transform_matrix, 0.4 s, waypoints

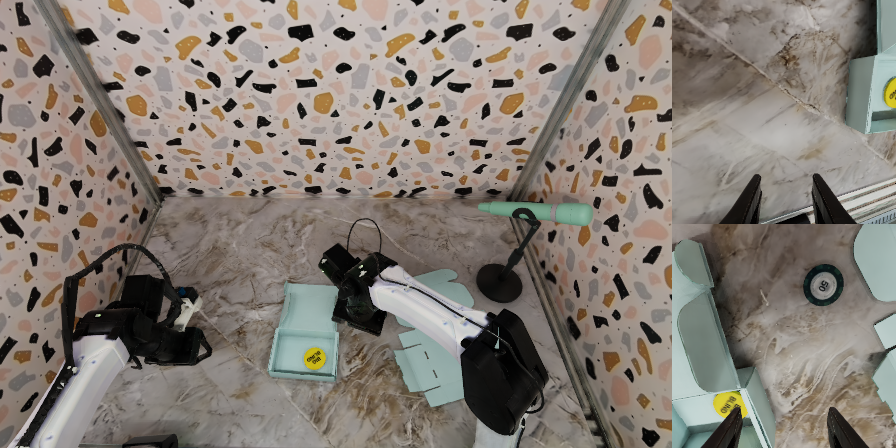R 280 -67 98, 12 1 -99, -31 -95 -5, 59. L 201 268 117, 20 -29 -94, -7 -96 28, 34. Camera -74 -29 859, 65 2 -76, 2 -100 -1
right matrix: 0.943 -0.309 0.120 0.280 -0.313 -0.950 0.013 -0.067 0.110 -0.050 -0.993 0.098; gripper: 0.059
left matrix: 0.977 -0.069 0.202 0.201 -0.007 -0.957 -0.290 0.268 0.213 0.282 -0.936 0.117; gripper: 0.034

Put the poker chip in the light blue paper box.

right matrix: 0.890 -0.456 -0.002 0.342 -0.456 -0.890 0.013 -0.120 -0.008 -0.010 -1.000 0.075
left matrix: 0.977 -0.069 0.201 0.201 -0.007 -0.957 -0.291 0.268 0.212 0.283 -0.936 0.117
